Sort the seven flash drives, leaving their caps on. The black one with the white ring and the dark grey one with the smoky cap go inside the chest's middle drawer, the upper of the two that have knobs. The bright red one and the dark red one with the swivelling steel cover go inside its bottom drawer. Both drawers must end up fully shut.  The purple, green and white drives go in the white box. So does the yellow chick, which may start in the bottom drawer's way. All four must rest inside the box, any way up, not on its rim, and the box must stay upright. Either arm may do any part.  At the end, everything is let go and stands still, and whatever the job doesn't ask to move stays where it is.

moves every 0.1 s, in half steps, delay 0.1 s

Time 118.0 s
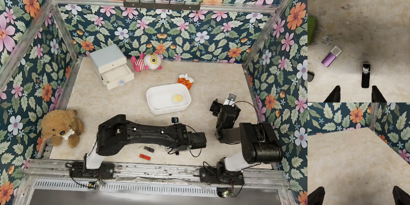C557 R602712389536531588593499462092 L531718332502594534600497502043

L511536465486502509500
L509536469486502509500
L511534470486502509500
L513534471487500507500
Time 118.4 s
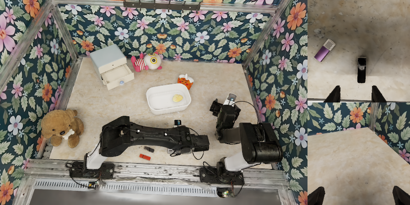C557 R602712389536531588593499462092 L533720330502595532600498500043

L513534471487500507500
L511534470486502509500
L509532473489500508500
L505530478489500508500
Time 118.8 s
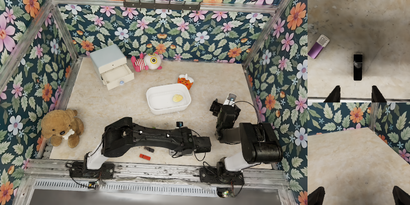C557 R602712389536531588593499462092 L535721328502595530600498499043

L501528480491500509500
L500526482491498509500
L499526484491498509500
L497526483491498509500
